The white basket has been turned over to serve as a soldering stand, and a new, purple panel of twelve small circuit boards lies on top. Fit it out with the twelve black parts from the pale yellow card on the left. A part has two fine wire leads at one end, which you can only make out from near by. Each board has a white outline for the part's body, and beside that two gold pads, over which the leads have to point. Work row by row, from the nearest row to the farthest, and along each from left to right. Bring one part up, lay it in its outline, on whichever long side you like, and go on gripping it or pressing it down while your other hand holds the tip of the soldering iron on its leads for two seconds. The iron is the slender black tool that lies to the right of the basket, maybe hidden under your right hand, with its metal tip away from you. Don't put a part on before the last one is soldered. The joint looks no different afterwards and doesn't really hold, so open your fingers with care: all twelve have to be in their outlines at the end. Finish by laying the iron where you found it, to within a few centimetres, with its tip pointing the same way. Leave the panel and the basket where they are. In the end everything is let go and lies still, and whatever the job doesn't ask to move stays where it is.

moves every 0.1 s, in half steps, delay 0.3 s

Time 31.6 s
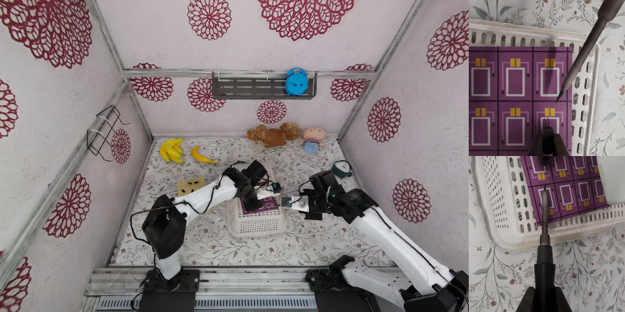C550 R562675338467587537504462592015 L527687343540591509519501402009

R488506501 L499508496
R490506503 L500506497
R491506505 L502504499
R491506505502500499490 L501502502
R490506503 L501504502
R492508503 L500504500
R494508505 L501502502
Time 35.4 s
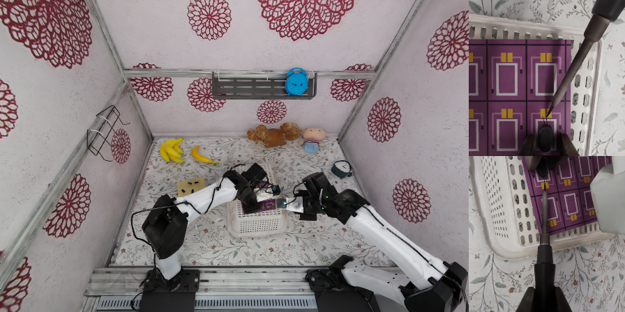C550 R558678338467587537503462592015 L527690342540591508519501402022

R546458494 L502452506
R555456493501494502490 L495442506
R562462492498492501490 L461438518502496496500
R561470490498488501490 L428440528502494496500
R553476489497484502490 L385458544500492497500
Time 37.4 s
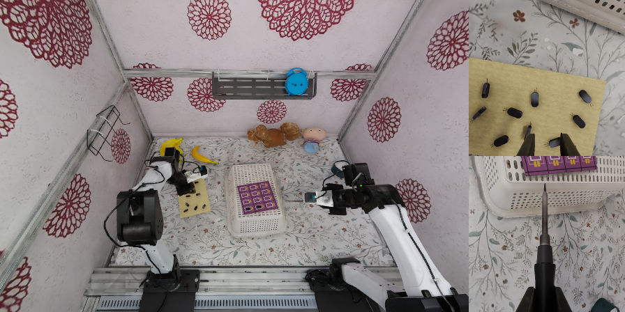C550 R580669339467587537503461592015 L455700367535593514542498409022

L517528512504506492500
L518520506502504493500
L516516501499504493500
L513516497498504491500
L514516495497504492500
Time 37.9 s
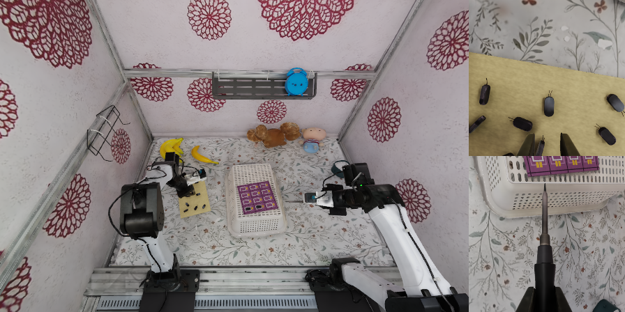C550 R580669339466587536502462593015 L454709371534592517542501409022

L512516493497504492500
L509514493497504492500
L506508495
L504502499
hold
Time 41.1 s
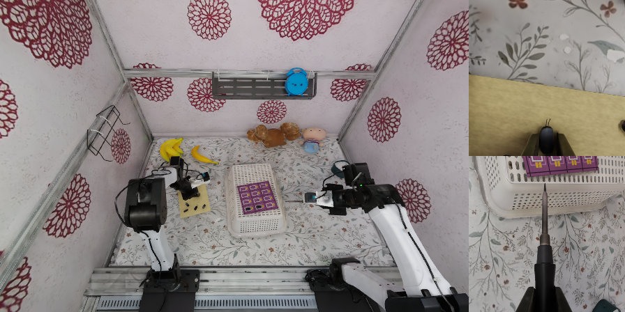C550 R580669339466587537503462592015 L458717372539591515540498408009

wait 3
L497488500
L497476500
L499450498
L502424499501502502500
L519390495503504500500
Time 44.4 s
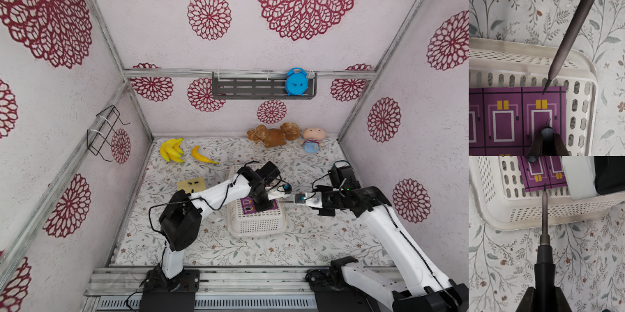C550 R573675341467587537503461592015 L537690344537592507517500401009

L513482507502496493500
L508490504
L504494502
L503496500
hold
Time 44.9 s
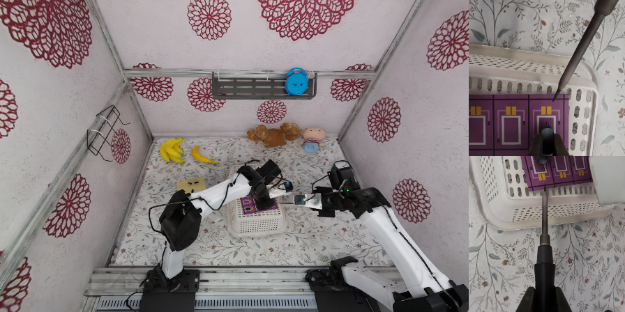C550 R573675340467587537503462592015 L539687345540591509519501402009

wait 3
R494504502 L500504500
R490506503 L498508501
R490506503 L498508501
R491508505 L497512500
R491510507 L496518498
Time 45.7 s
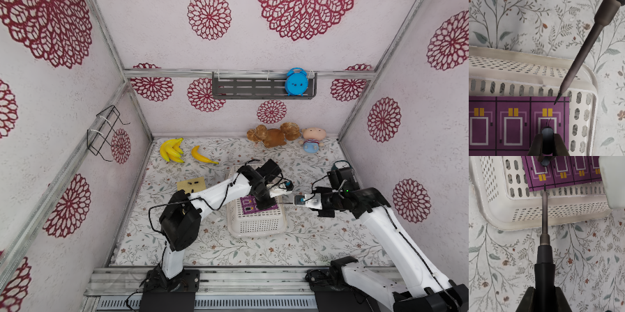C550 R572676340467587537502462592015 L539687345541591509520501402009

R491508507 L495518496
R492508506 L492522496
R493510508 L491524495
R496510505 L491524495
R498508504 L491522495
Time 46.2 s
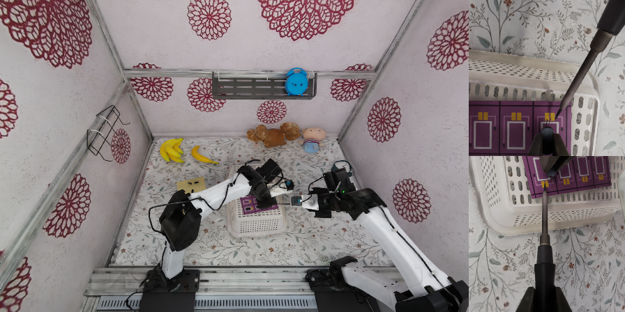C550 R570677340466587537502462592015 L540687346542590510520502402009

R499504506 L491520495
R499502506 L491520495
R500502503 L491520495
R500502503 L491516495
L495510496
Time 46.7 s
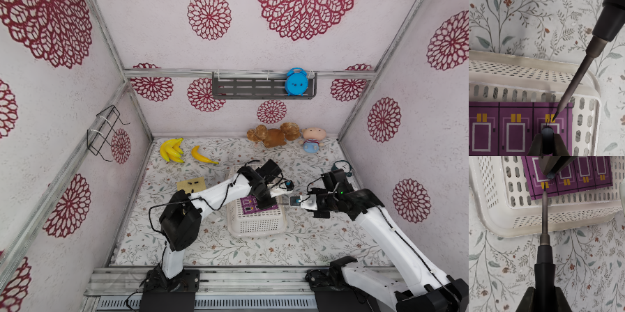C550 R570678340467587537503462592015 L540687346542590510520502402009

L497506500
hold
hold
hold
hold
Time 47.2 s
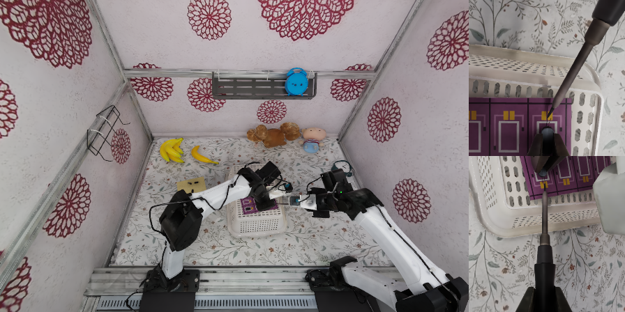C550 R570678341467587537503462592015 L539690345541591509519501402009

hold
hold
hold
hold
hold
hold
L502500499
hold
hold
hold
hold
hold
hold
hold
hold
hold
hold
hold
L500502500
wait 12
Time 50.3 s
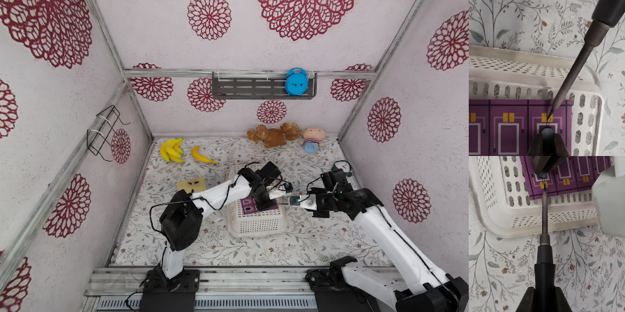C550 R570678341467587537503462592015 L539690345541591509519501402009

hold
hold
hold
hold
hold
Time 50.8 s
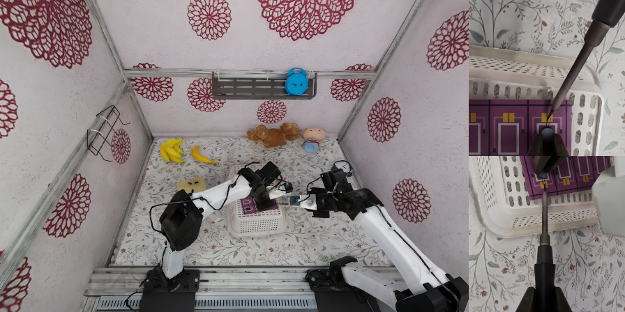C550 R570678341467587537503462592015 L539690345541591509519501402009

hold
hold
hold
hold
hold
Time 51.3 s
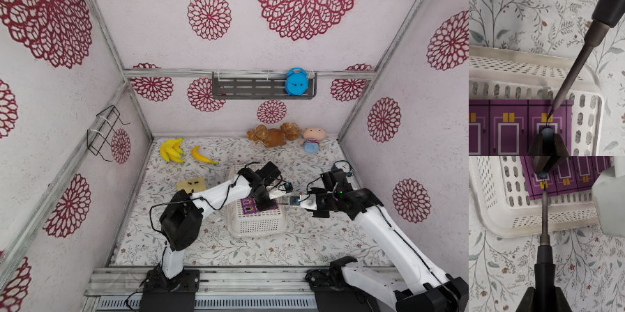C550 R570678341467587537503462592015 L539690345541591509519501402009

hold
hold
hold
R503498500 L497498500502500499513
R503494500 L497494500502500499513
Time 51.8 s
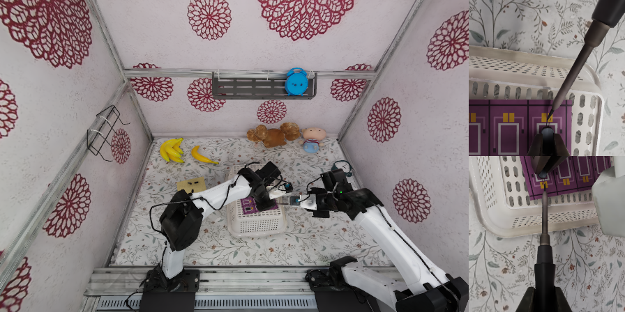C550 R570678341467587537503462592015 L539690345541591509519501402009

R507488499 L498488501502500499510
R508482497 L496484501
R523474497 L496478501
R535470496 L497470500
R539466510 L491452502501496502500
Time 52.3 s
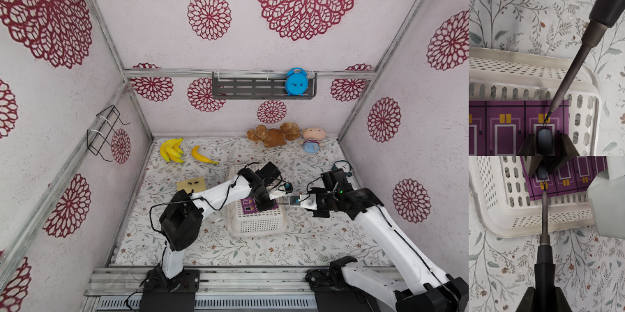C550 R570677341467587538503461592015 L540690345542591508519500402022

R533464523496492501490 L485434504503494500500
R520474525496490501490 L451424508504482499500
R510484520494490502490 L413426509504470499500
R500494503495490504490 L363436513504456499500
R496496495495492504490 L334448518504446499500
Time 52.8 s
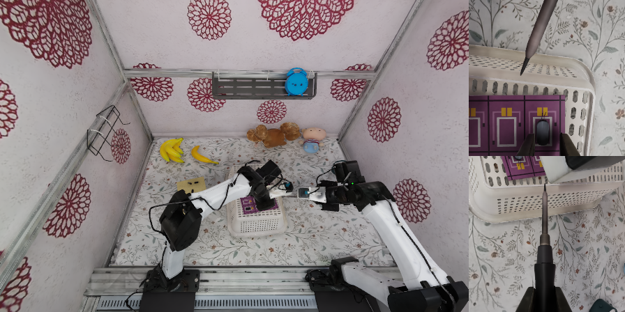C550 R579670347470586540506460591015 L539687344540591507519499402022

R493500491497492502490 L325466520504442499500
R494500492497494502490 L328478520504442499500
R494500492498494504490 L334492518504444499500
R494500492498496504490 L337502515507446499500
R495500494 L343520511509446498500
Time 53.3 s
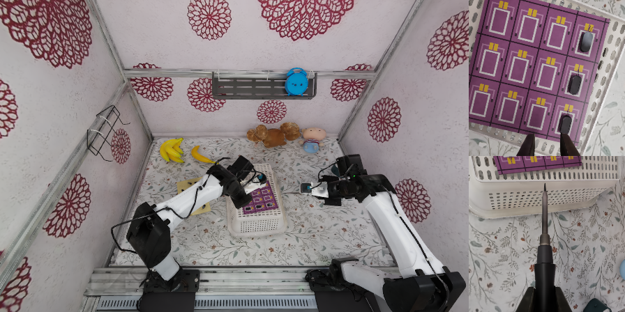C550 R579669348469587538504461592015 L508682346535592518549499413022

R498500494 L348532510510446500500
L359546511510448500500
L367552515512450499500
L392556521513456500500
L411556529516462501500
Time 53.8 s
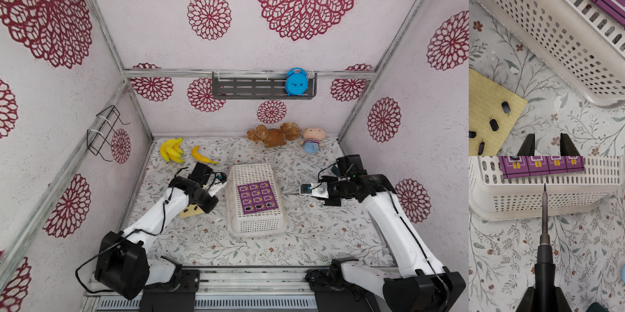C550 R578669347467587537503462592015 L475692345525593527577497436022

L447548539518472501500
L466544547518478501500
L484530551517484502500
L493518549514488502500
L494498541516492501500
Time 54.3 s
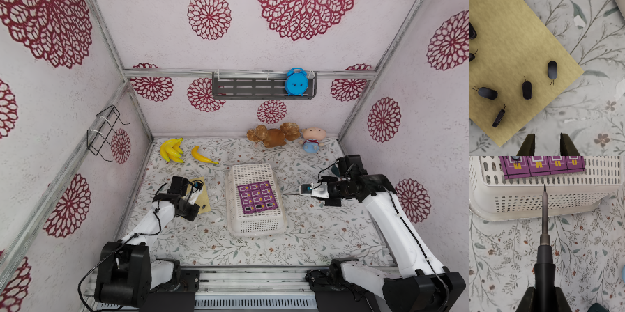C550 R578669347467587537503462592015 L458708345518593531590497457022

L495488532514494502500
L494486522511494501500
L494486518510494503500
L493486513507494502500
L493488511505496504500
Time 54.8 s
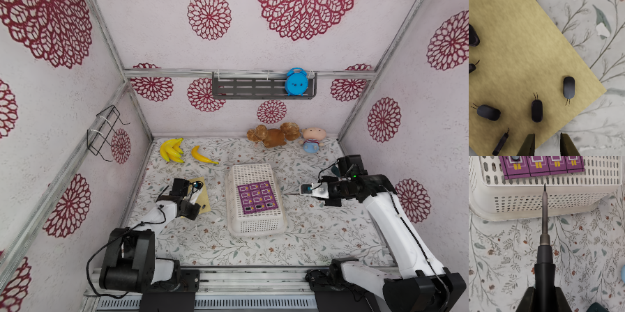C550 R578669347467587537503461592015 L458712349517592535591498459022

L495488509505496504500
L496488508
L499488508
L499488508
L501492507
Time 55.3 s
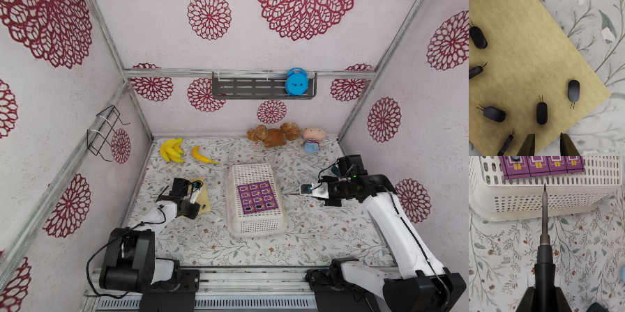C550 R578669347467587537503461592015 L457712350515592536592500461022

L501494504
L502494506
L501494504
L501496504
hold
hold
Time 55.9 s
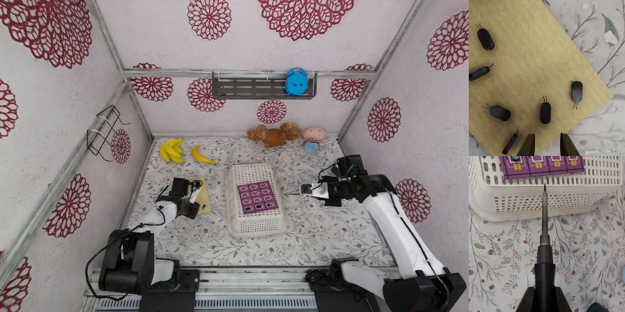C550 R578669347467587537503461592015 L457711350514592537592501462022

hold
L501504504
L503508508
L505518514
L505528516
L504534512497498500500
L505534509
L504528505
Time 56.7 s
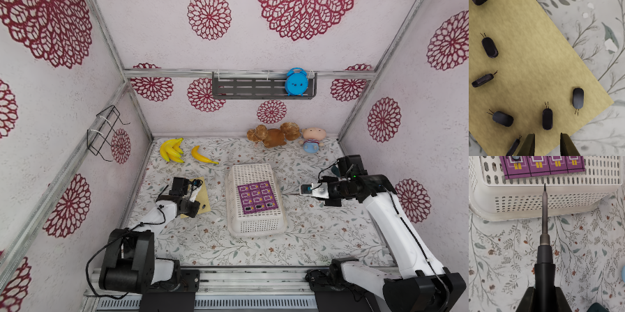C550 R578669347467587537503462592015 L457712352515591539593501462022

L503528498
L501528489
L501526484493500501500
L500528480493500501500
L500528480490500500500
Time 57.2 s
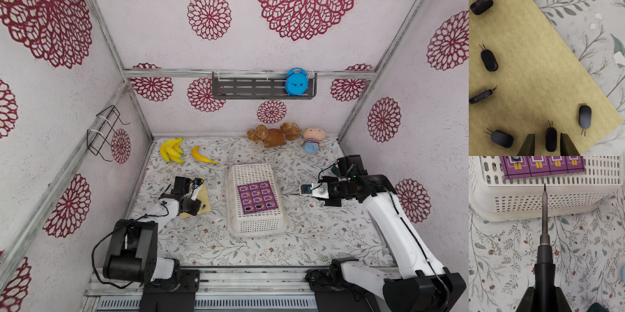C550 R578669347467587537503462592015 L458713356515590541593502463022

L500528480490500500500
L499522483491500502500
L500514487
L499506493
hold
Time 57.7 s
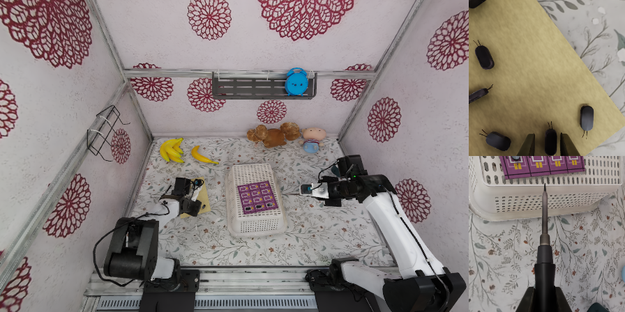C550 R578669347467587537503462592015 L458716354515591539593501463022

hold
hold
L500500500500500500486
L499500498500500500486
L500500500499500498492
hold
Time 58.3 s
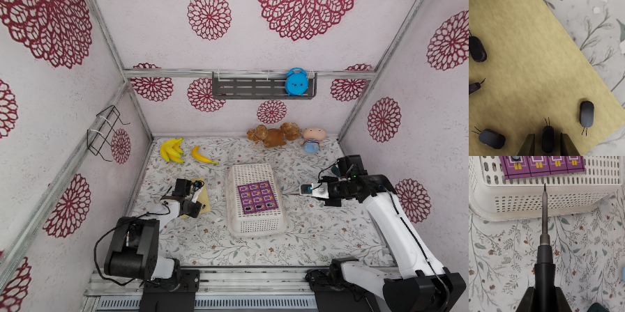C550 R578669347467587537503462592015 L458717354514591538593501463016

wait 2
R496500501
R492500499
R480500498 L502488499
R473502498 L502476499
R461502495 L505452496500510500500
R455500494 L509428498502518499500
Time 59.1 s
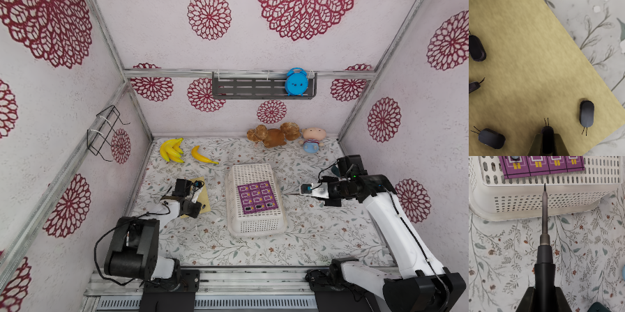C550 R578669347467587537504462592015 L458717353514591538593501463009

R449500494 L527396499506534498500
R445500495 L545382496506546498500
R444500496 L576382484502560499500
R444500496503506500490 L602386474498570501500
R443502499503506500490 L624398467496576501500
